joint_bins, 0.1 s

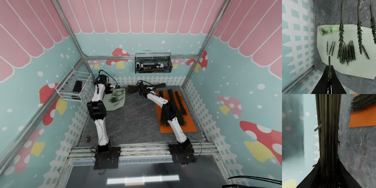R joints 35 141 129 -30 45 107, 576 -47 162, 83 -28 -47, -52 -10 -85, 36. L joints 6 131 128 -60 11 88, 549 331 153, 46 -14 -88, -89 -14 -44, 5. Camera -126 55 884, 65 -4 -76, -5 -100 2

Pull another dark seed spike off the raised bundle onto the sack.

128 128 128 128 128 128 0 128 128 129 128 128 128 0
